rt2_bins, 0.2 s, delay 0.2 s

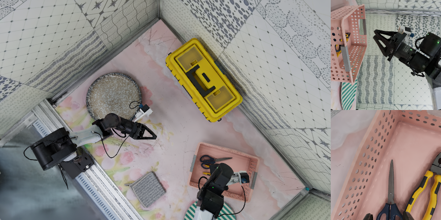R 485 -181 151, 53 -12 -84, -51 -83 -21, 28. L 340 120 181, 47 -88 -1, 2 0 100, 88. Camera 402 111 1210, 5 6 -100, 76 -65 0

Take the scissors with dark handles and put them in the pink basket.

0 128 128 128 128 128 128 172 128 128 128 128 128 128 0
